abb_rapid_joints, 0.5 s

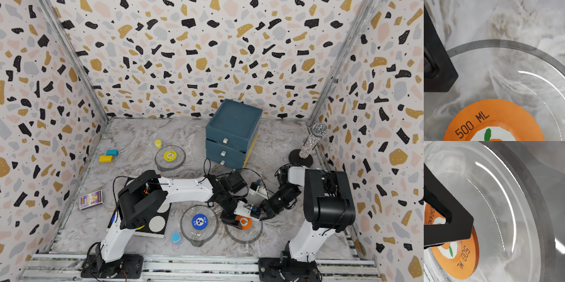R joints -4 100 47 -62 -35 -48, 175 -220 26, -32 59 -74, 47 -58 -67, 0. L joints -62 123 85 -29 27 47, 165 -155 30, -23 -53 -82, -92 40 0, 62. Camera -139 -43 866, 64 1 -77, 2 -100 0
T_ROB_R: MoveAbsJ [-3.6,100.4,46.7,-62.4,-34.9,-48.1], vmax, fine, tool0;
T_ROB_R: g_MoveTo 0.0;
T_ROB_L: MoveAbsJ [-62.4,122.7,84.9,-28.7,27.3,47.2], vmax, fine, tool0;
T_ROB_L: g_MoveTo 61.6;

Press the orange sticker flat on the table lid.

T_ROB_R: MoveAbsJ [-3.6,102.1,46.1,-60.0,-32.7,-48.2], vmax, fine, tool0;
T_ROB_L: MoveAbsJ [-62.6,123.5,84.8,-27.8,26.7,46.5], vmax, fine, tool0;
T_ROB_L: g_MoveTo 55.9;
